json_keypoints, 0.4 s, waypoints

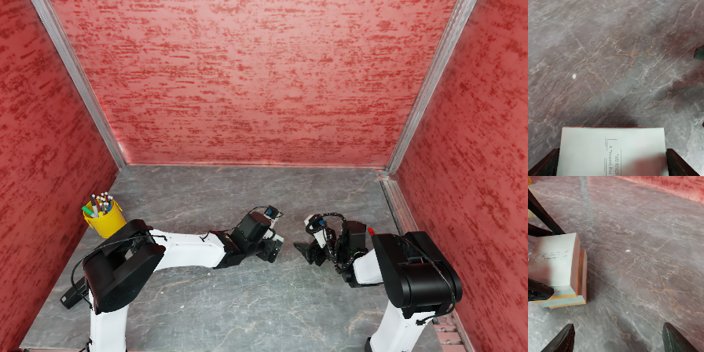R 356 -168 61, 60 69 -41, 75 -66 -1, 63. L 353 -56 62, 60 -41 -69, -57 -82 -1, 79. Camera -117 -52 815, 71 1 -71, 2 -100 0
{"right": {"points": [283.6, -250.5, 109.4, 324.7, -140.4, 61.2, 387.1, -195.8, 60.2]}, "left": {"points": [281.1, -6.6, 144.3, 325.2, -96.6, 61.6, 381.5, -14.8, 62.2]}}

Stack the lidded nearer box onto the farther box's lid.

{"right": {"points": [284.2, -250.5, 109.0, 324.7, -140.4, 60.0, 387.8, -195.8, 59.6]}, "left": {"points": [281.6, -6.3, 144.4, 321.5, -103.9, 62.8, 387.2, -8.3, 63.1]}}
